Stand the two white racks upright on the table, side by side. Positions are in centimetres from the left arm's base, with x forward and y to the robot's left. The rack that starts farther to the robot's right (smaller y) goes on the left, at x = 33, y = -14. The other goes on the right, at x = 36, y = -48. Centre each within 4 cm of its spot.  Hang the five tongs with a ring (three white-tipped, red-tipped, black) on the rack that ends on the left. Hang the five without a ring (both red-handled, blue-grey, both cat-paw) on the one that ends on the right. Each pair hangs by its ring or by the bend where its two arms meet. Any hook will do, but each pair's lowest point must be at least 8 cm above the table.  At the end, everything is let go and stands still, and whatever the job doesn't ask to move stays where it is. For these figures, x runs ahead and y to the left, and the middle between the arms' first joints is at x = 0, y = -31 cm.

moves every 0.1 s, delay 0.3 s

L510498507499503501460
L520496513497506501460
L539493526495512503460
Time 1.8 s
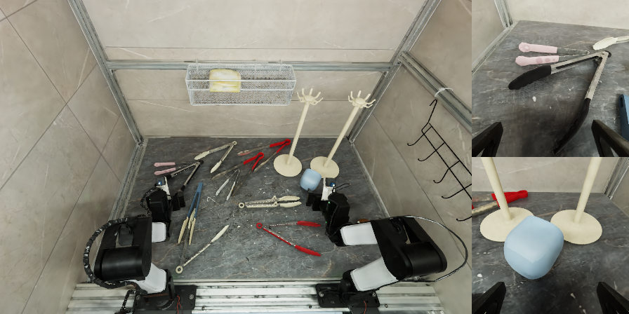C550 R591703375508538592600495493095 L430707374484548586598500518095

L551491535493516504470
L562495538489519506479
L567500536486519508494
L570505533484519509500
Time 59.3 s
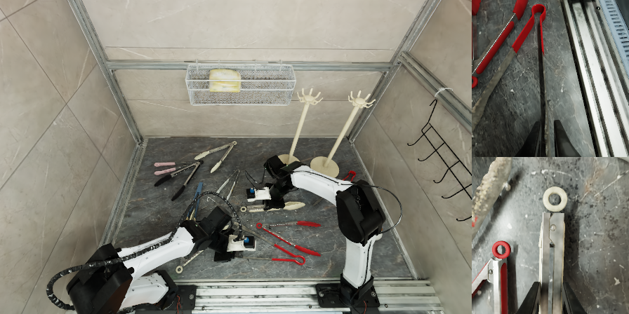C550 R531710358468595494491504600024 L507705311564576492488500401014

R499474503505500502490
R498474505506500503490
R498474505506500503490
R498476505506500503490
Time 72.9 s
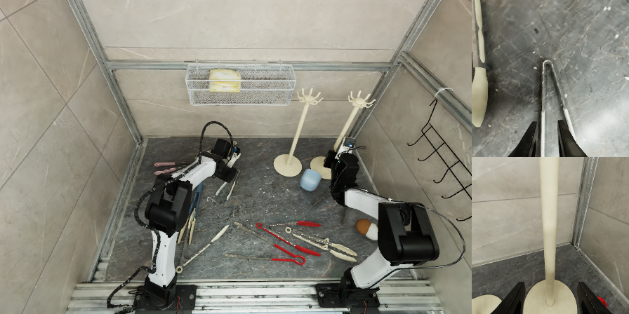C550 R608671405533515593594499467055 L495707396526589538582500443021

hold
hold
hold
hold
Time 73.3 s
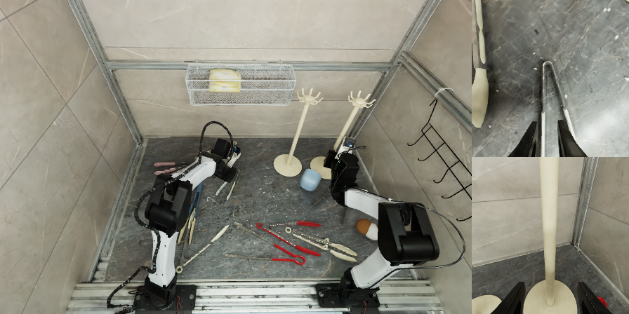C550 R608671405533515593594500467055 L495707396526589538582500443021

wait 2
L500510507500502500500
L501520514500503500500
L501528514500503501500
L501527513501503500500
L503518511503503499500
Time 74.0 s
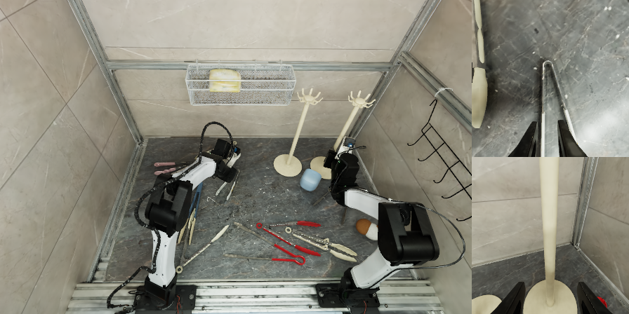C550 R608671405533515593594499467055 L495708396526589538582500443021

L504513510504503498500
L502510506503503499500
L501507503
L501503502
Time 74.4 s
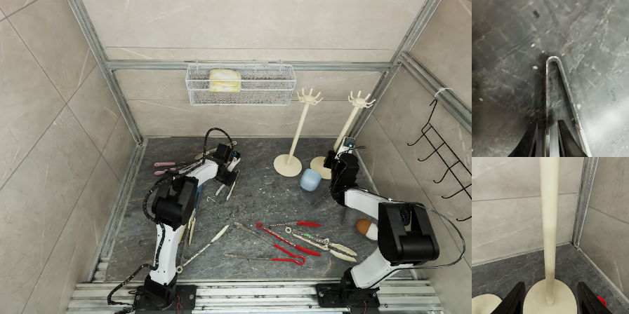C550 R608671405533516593594499467055 L494718398525590535582500442021

L501502501
L500502500500502499479
L500503500499502499479
L500503499499501499492
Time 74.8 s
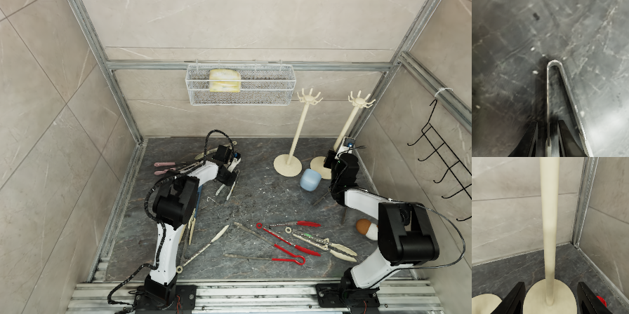C550 R608671405533516593594499467055 L495720400526589538581501442021

L499503499
L500503499
L499503499
L499491499
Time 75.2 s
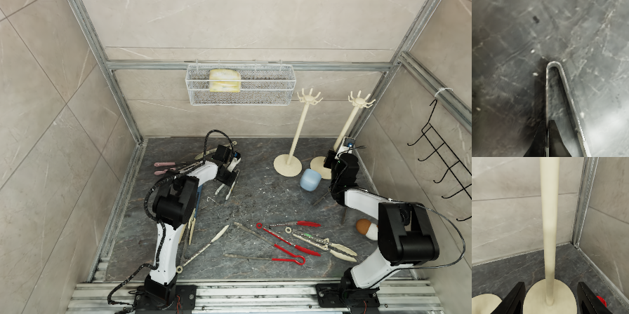C550 R608671405533516593594499467055 L495719400527588538581500441003

L499478499
L499459498
L499440499
L500435500
L499435500504500499498
L499447499504499499498
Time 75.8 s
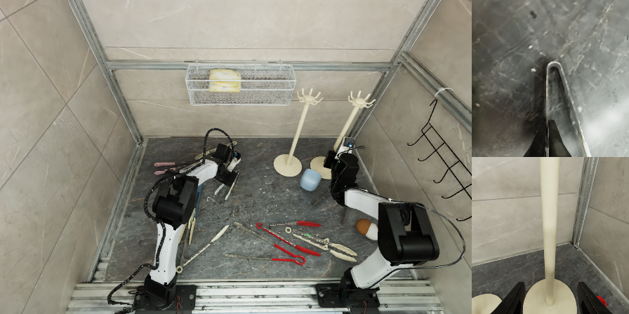C550 R608671405533516593594499467055 L495718399526590534580499440003

L499460499504499499498
L500469499504499498498
L500471501504499498498
L501470502505499498498
